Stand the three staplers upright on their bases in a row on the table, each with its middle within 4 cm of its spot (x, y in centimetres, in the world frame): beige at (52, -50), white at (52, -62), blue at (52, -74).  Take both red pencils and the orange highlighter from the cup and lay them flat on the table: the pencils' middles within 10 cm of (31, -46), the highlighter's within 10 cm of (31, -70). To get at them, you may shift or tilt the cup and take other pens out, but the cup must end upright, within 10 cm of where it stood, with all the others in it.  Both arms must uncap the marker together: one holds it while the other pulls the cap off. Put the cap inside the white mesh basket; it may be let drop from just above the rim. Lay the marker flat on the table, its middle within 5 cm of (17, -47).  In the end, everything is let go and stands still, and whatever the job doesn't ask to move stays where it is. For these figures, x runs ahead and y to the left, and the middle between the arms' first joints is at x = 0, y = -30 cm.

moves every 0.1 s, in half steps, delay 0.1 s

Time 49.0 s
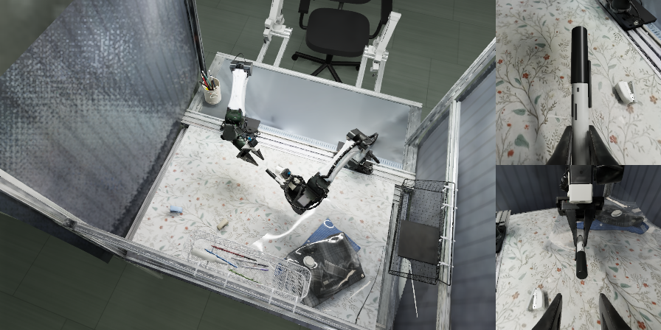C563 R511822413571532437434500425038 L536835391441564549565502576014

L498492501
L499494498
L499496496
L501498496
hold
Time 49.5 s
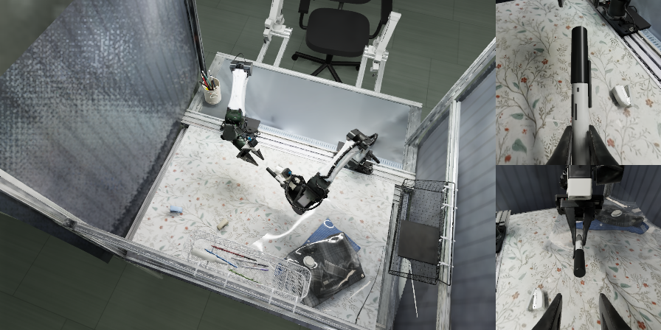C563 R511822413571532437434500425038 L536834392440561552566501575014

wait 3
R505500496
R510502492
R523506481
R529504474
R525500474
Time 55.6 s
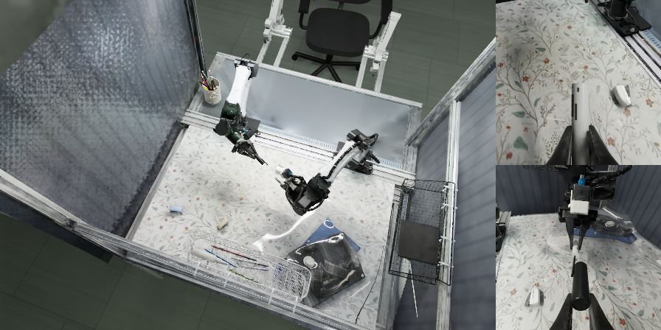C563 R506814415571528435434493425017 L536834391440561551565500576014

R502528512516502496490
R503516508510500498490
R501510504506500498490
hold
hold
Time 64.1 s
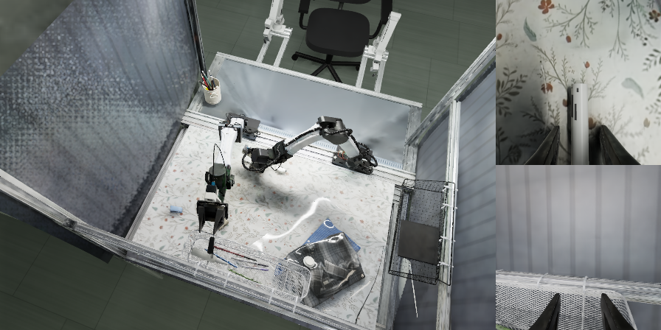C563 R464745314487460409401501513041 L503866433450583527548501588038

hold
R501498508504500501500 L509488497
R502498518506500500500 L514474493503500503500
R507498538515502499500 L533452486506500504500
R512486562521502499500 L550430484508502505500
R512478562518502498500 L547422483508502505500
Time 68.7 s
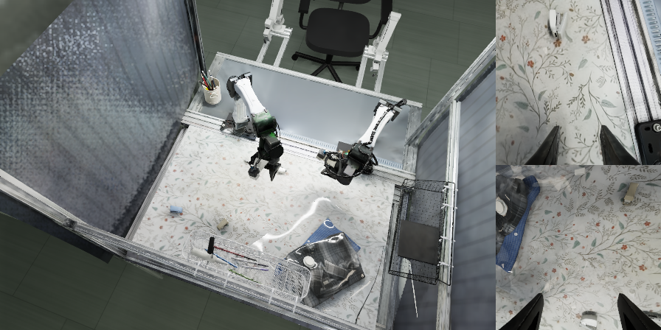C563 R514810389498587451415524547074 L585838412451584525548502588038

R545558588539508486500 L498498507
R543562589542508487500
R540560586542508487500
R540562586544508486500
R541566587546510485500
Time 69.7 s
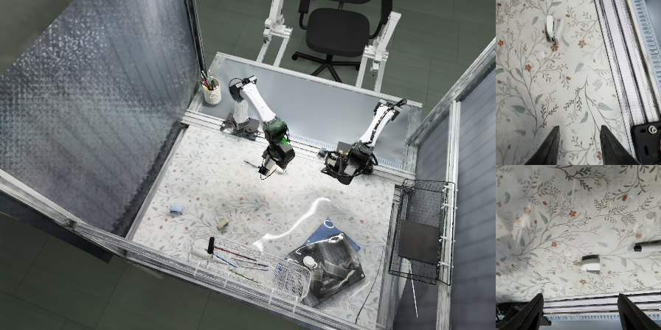C563 R531831413513599492422515561075 L585838413450583527549501587038

R528570554539508490500
R524568549535508491500
R521556541529506492500
R517544534525506493500
R513536529521504494500
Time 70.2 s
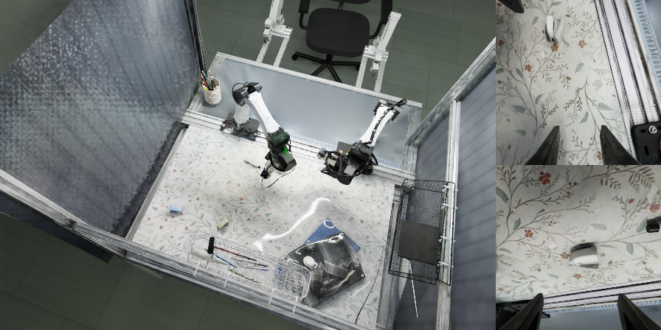C563 R536843419518598510426507566075 L585838413450583527549501587038

R510534528520504497500
R504530528519504499500
R501526527517502500500
R500524528515502501500
R500524528515502501500
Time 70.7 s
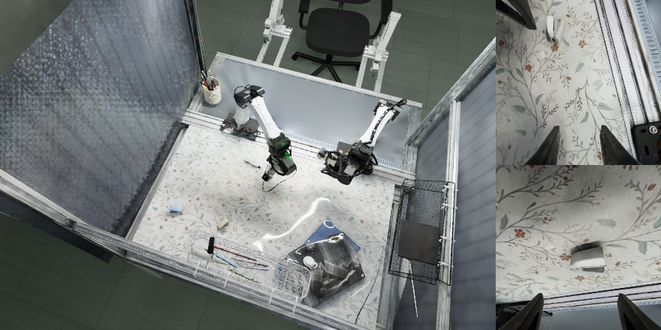C563 R538849420521596515427505568075 L585838413450583527549501587038

R498524529515502501500
R499522526515502501500
R496516525513502502500
R494510524511502502500
R492506524512502504500
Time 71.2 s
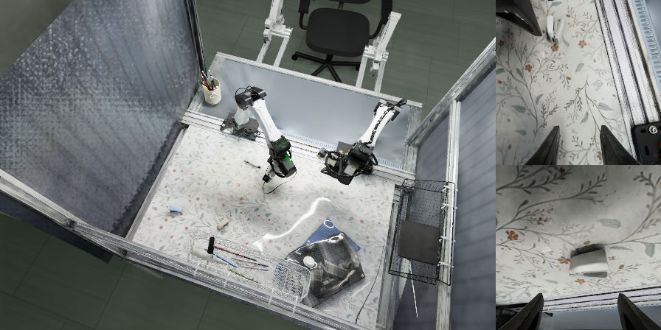C563 R539852421523596518427505569075 L585838413450583527549501587038

R492506524512502504500
R492506524512500504500
R492504524510500505500
R491504522510500505500
R490504521508500504500
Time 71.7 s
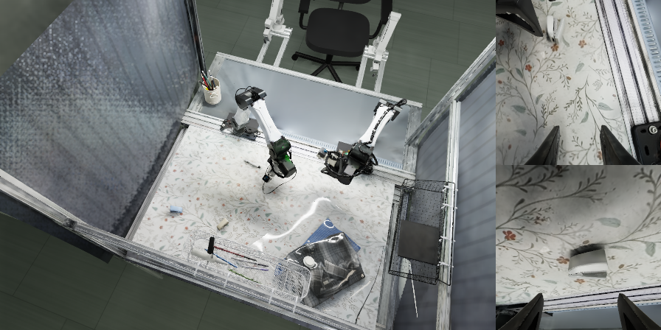C563 R539852421523595519428503569075 L585838413450583527549501587038

R495502515507500502500
R497500510
hold
hold
hold
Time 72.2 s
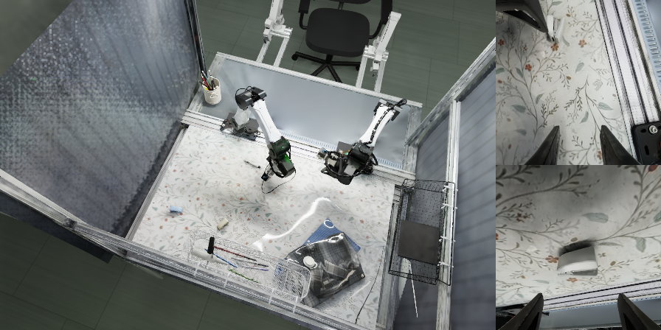C563 R538852424522595523428499569075 L585838413450583527549501587038

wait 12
R503506497
R504514499
R506530500
R507542502
R504544505
R504542505
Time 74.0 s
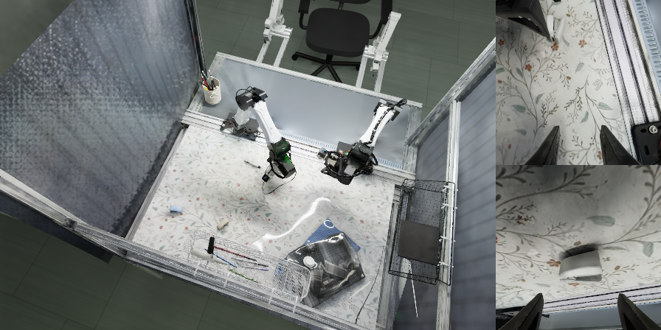C563 R539855424522595523428500569075 L585838413450583527549501587038

R503534503
R503532503
R504532505
R501528504
R502528506
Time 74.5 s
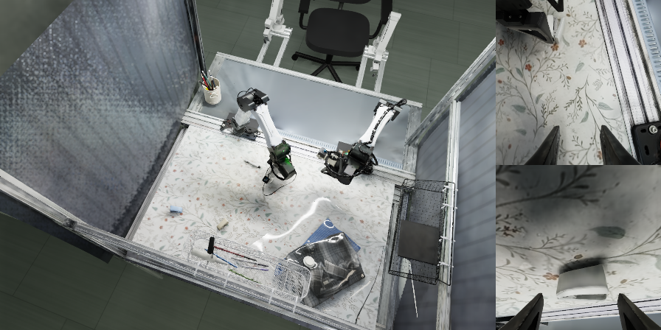C563 R540860424522595522428500569075 L585838413450583527549501587038

R500528506
R500528506
R500522506
R499516504
R498512507
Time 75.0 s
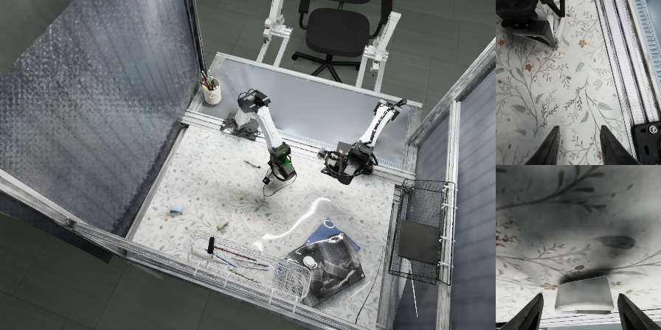C563 R540863424522595522428501569075 L585838413450583527549501587038

R496512508
R496512508501500502495
R496512508501500502495
R498508505501500502492
R499504503500500500492
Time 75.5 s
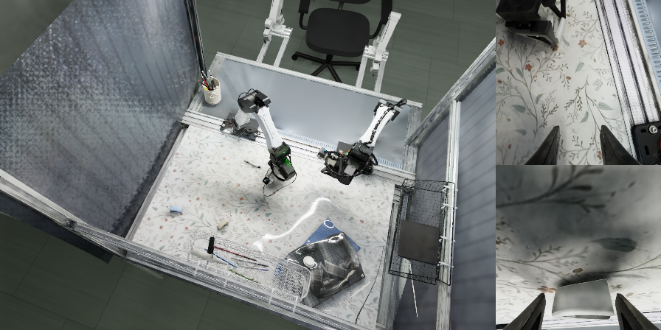C563 R540864425522595522428501569070 L585838413450583527549501587038

R498502501500500500492
R498502501500500500492
R498500501500500500492
R499500498500500500492
R498500501500500500492
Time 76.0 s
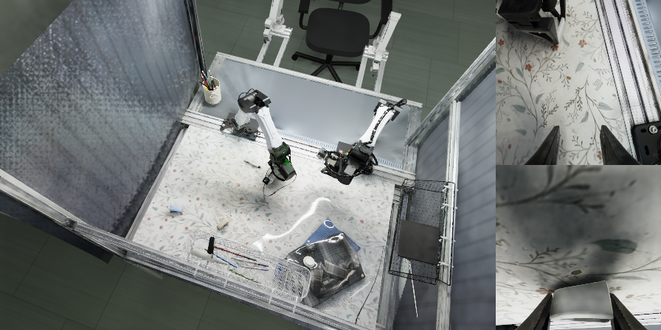C563 R540865425522595522428501569054 L585838413451583527549501587038

R500500500500500500492
R500500500500500500492
R498500501501500502495
R500500500500500500495
R500500500500500500506
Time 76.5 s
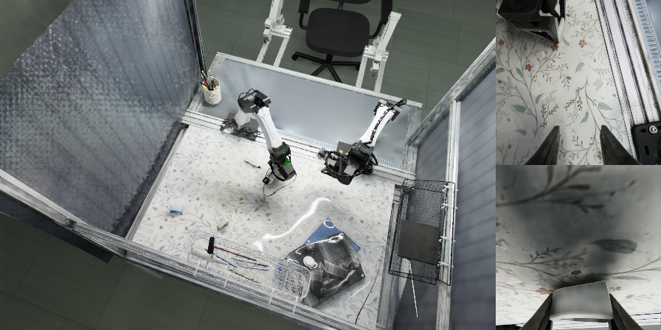C563 R540865425522595522428501569051 L585838413450583527549501587038

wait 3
R496484499497500503500
R493468498493500505500
R474436488483498511500
R460406478472498517500
R443402461463496520500
R428416450459496521500
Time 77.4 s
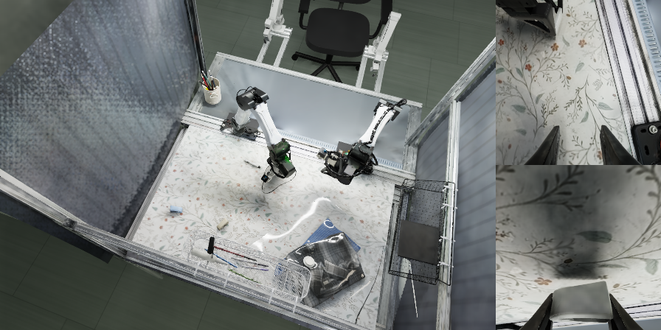C563 R537859424517597517427501569051 L585838413451583527549501587038

R418442451464496524500
R408464446469498526500
R407474443468496524500
R404478441468494524500
R425480453473494519500
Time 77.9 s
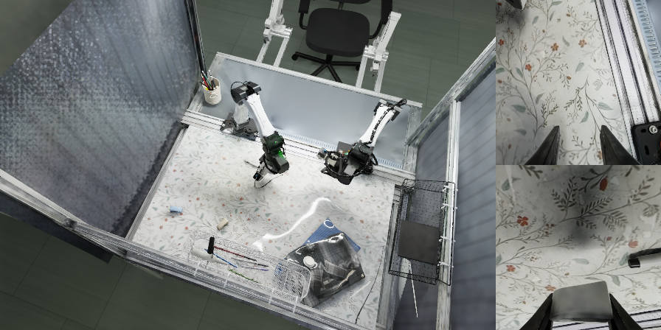C563 R524851416505600500427504568051 L585838413451583527549501587038

R429478447470494517500
R429478441468494518500
R418478432466494519500
R432478442470496517500
R431476440468494518500
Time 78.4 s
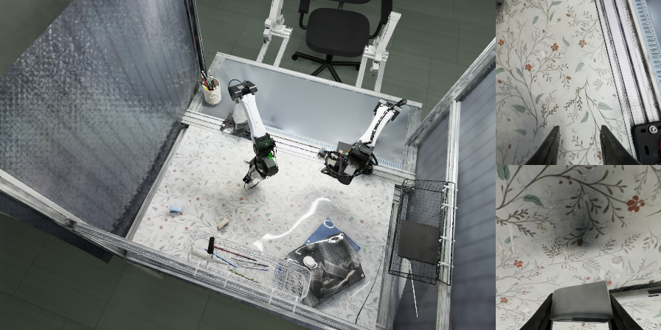C563 R510852409495599490426503567051 L585838413451583527549501587038

R428474437466494519500
R416472428463494520500
R429470434466496517500
R433470433465496519500
R431468427461494523500
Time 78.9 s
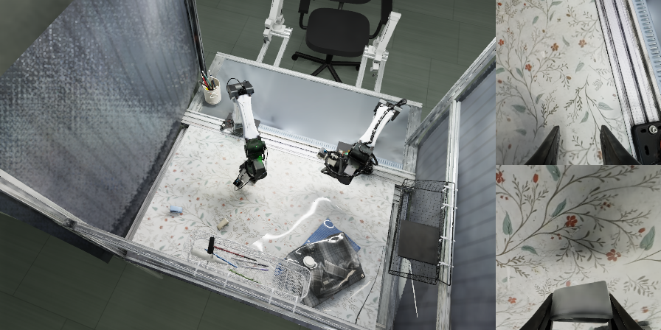C563 R497852401487597479424504565051 L585838413451583527549501587038

R418468421458496526500
R433466433463498522500
R430464432464498524500
R426464427463498526500
R412468424460498530500
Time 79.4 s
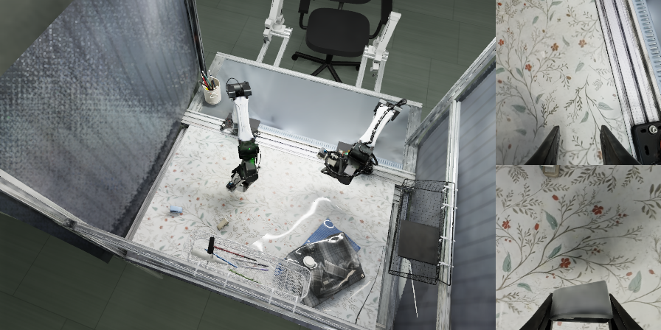C563 R486853393478591466422505563051 L585838413451583527549501587038

R429468434467500525500
R429470434467500525500
R425470429467500527500
R407476427466502529500
R425474440471502526500
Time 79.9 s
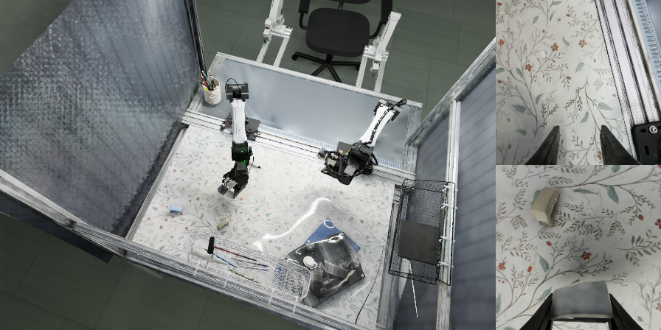C563 R474852385468583454421504562051 L585838413451583527549501587038

R426470438468500524500
R422464433465500526500
R407464427463500526500
R401466428462500529500
R404464424460498530500
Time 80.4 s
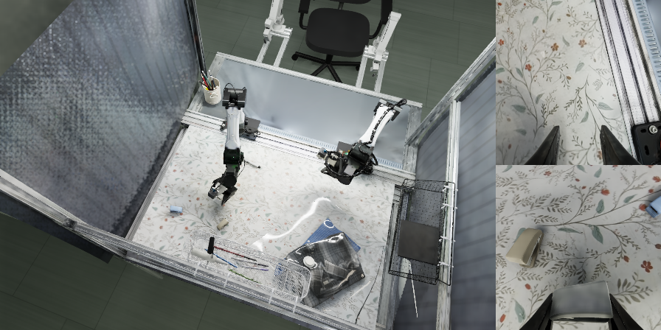C563 R460854377459573445421502561051 L585838413451583527549501587038

R420462427461496527500
R424470428459496528500
R431474427459494528500
R446472441462496525500
R456478450465496521500
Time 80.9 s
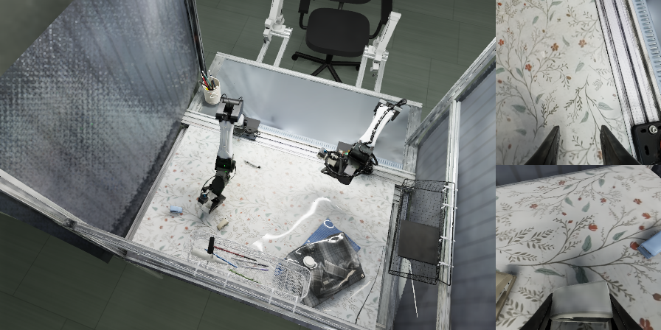C563 R446859368452561437420499561051 L585838413451583527549501587038

R466474455465496519500
R469480456466498519500
R472482465470498517500
R477476472471500515500
R478472476473500514500
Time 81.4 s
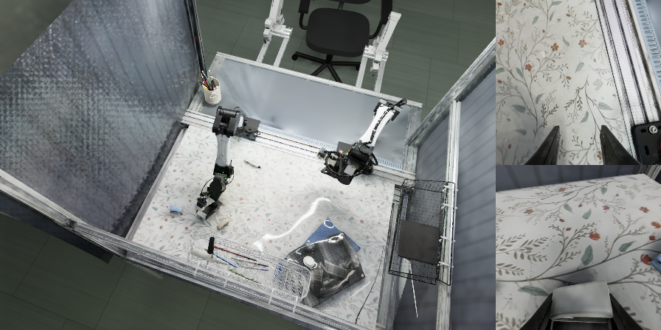C563 R442864364449551431419499559051 L585838413451583527549501587038

R480478482476502511500
R482482485480502509500
R483488489484502510500
R483494494486502509500
R483496495488502509500
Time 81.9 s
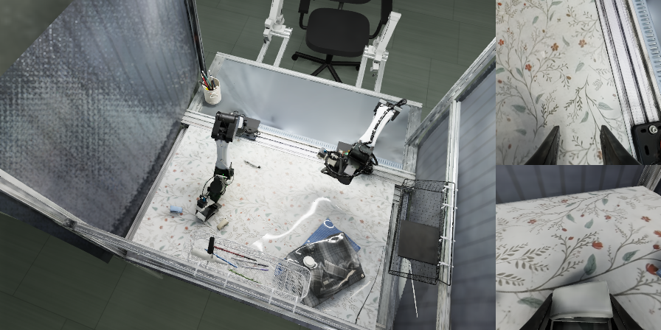C563 R441864361448543427419500558051 L585838413451583527549501587038

R485496499491502505500
R485496501493502505500
R486496503494502502500
R486496503
R486496503
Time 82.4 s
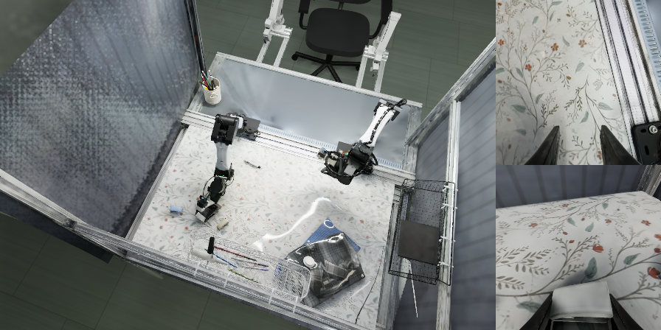C563 R441864361447540425418500558051 L585838413451583527549501587038

R490496502
R494496500
R497496499
R497496499
R497496499
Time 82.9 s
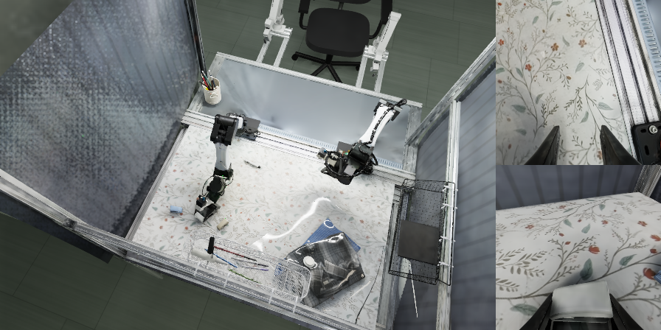C563 R440864361446539425419501559051 L585838413451583527549501587038

hold
hold
hold
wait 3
R499498498500500500519
R499498498500500500519
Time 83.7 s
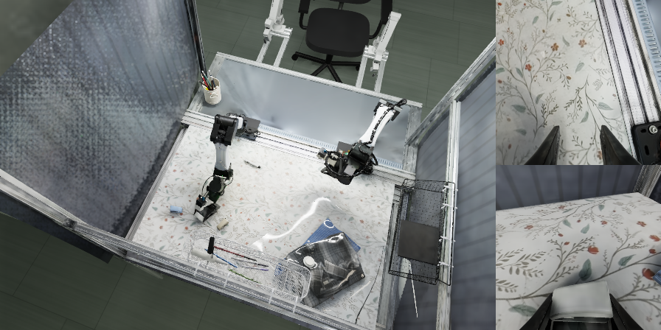C563 R439864361446539425419501559054 L585838413451583527549501587038

R499498498500500500512
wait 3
R507484506499504498500
R513472517500506494500
R522442543498514484500
R529414568495522476500
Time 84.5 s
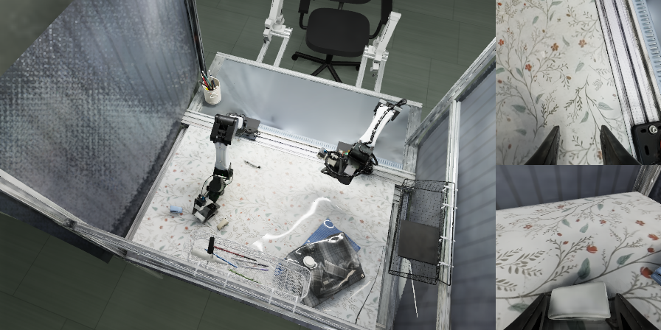C563 R439864363446541426420501560069 L585838413451583527549501587038

R531394591492530471495
R526396606490536467495
R512434613496536467492
R501468613503534467492
R495490608508532469494
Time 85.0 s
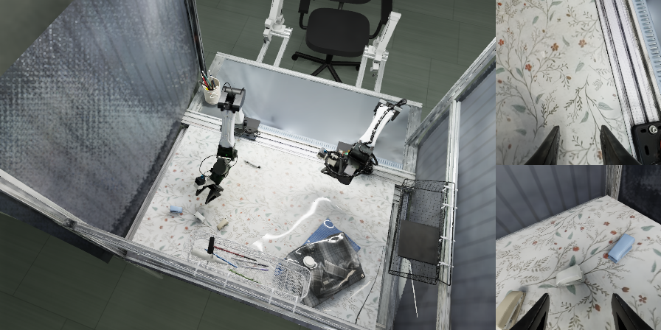C563 R444844379442545432431519570061 L585838413451583527549501587038

R494502583509524478500
R486498584507526478494
R484496589504528477495
R482488602504530475500
R483482604501532474494
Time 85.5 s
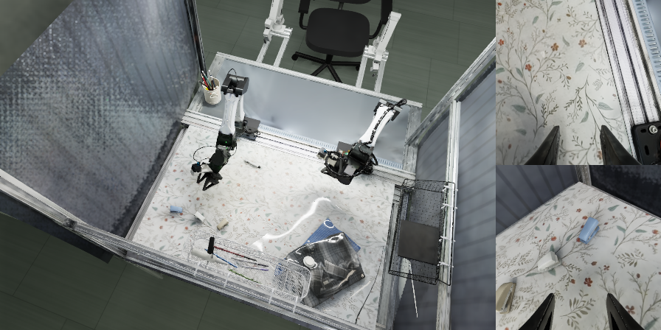C563 R442842394440555442446526580052 L585838413451583527549501587038

R485486604501532474495
R489498598503530473500
R492502599504530471492
R494498600504530471495
R498494592503528473492
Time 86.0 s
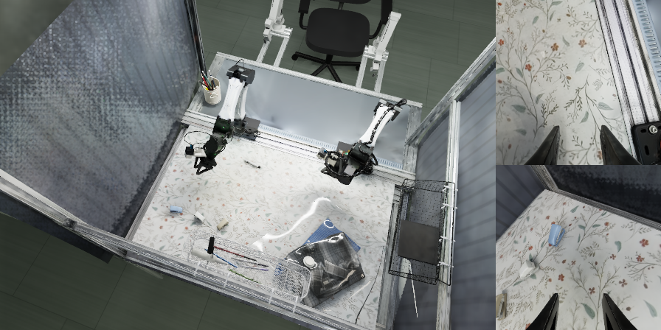C563 R436837412437563454468534589043 L585838413451583527549501587038

R500484592501528474492
R501476589499530475492
R501470583496528478492
R508468585496530478492
R512472590495530476493
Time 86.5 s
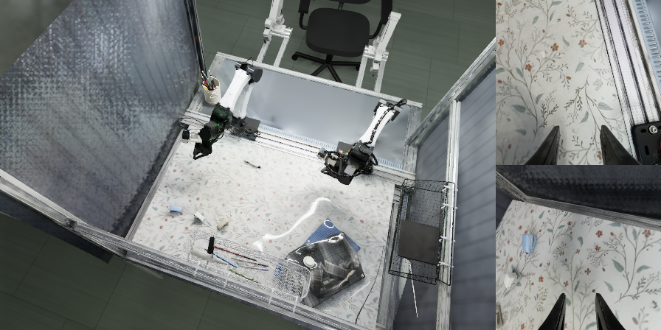C563 R433834429439571466492538592029 L585838413451583527549501587038

R515474586498528477500
R518474589498530477500
R524476589498530477500
R525480587498528477500
R529482590496530478500
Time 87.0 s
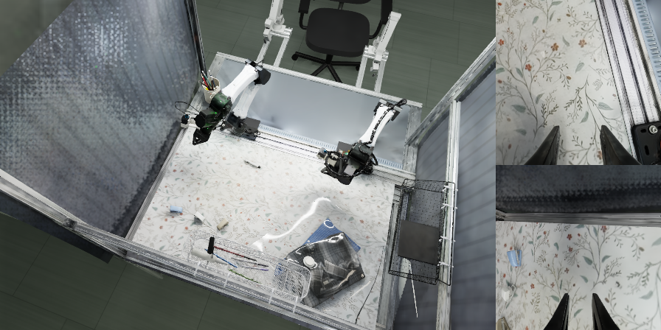C563 R433829445442578476516540590024 L585838413451583527549501587038

R533484590498530477500
R534484581499528479500
R536484581499528479500
R537484584499530479500
R536486574498526482500
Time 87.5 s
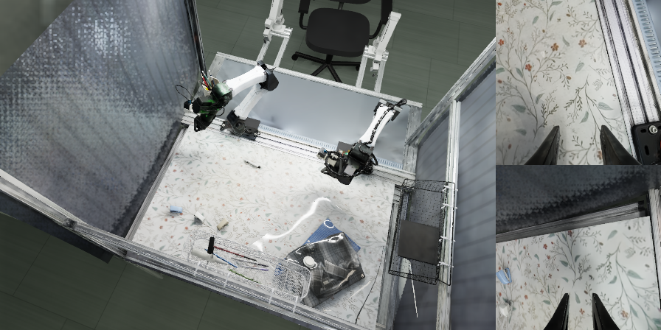C563 R435826462447584488541538583024 L585838413451583527549501587038

R539480571498524482500
R539478571499524481500
R537478559499520485500
R537478559501520485500
R538478563499522481500
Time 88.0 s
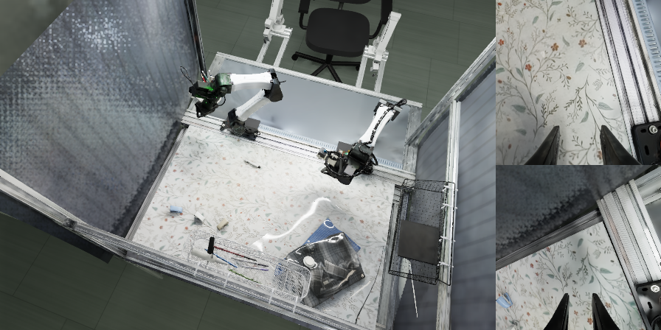C563 R438822478452588498563536569024 L585838413451583527549501587038

R533476554499520485500
R533472554499520485500
R535472555498520484500
R533472550499520485500
R534472552497518486500
